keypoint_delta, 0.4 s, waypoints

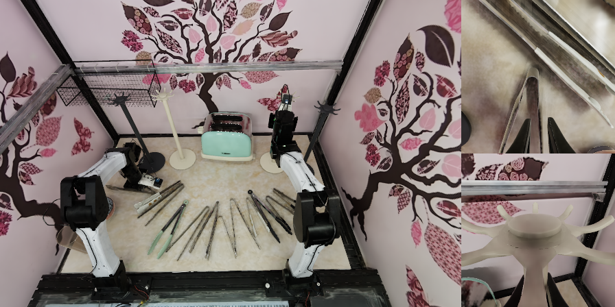R 207 541 671, 25 4 97, 97 -2 -25, 19. L -416 833 486, 0 100 0, -16 0 -99, 19. Camera 883, -1 77 64, 100 2 0

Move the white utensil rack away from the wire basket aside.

R498445437519493496483493505 L500500500501500504499500496
